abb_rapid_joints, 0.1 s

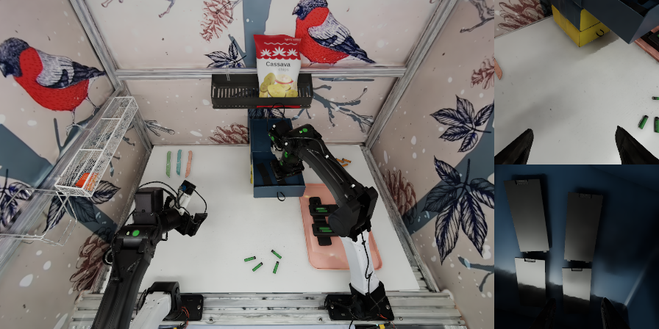R joints 32 127 139 -90 3 12, 394 -75 196, 17 6 -98, 32 -95 0, 45. L joints 0 46 47 -46 27 24, 243 229 217, 62 -44 -65, -57 -82 0, 80. Camera -116 53 880, 64 1 -77, 0 -100 -1
T_ROB_R: MoveAbsJ [32.2,127.3,138.8,-90.3,3.3,11.6], vmax, fine, tool0;
T_ROB_R: g_MoveTo 45.4;
T_ROB_L: MoveAbsJ [-0.2,46.4,47.3,-45.6,26.6,23.8], vmax, fine, tool0;
T_ROB_L: g_MoveTo 80.0;

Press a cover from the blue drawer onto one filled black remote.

T_ROB_R: MoveAbsJ [32.2,128.0,135.9,-86.7,3.4,11.1], vmax, fine, tool0;
T_ROB_R: g_MoveTo 45.6;
T_ROB_L: g_MoveTo 80.4;
